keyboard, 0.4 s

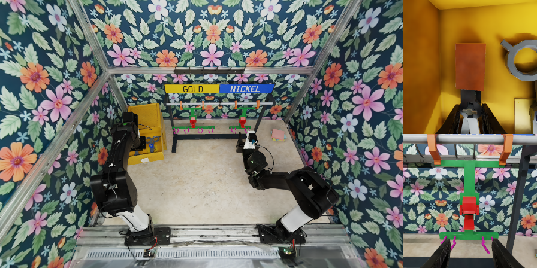R 226 648 531, -2 -16 99, 100 -1 1, 49. L -331 702 479, -22 93 28, 97 17 20, 24. Camera 886, 0 77 63, 100 0 0

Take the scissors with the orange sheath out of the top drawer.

L> a1 r57 w3 x13
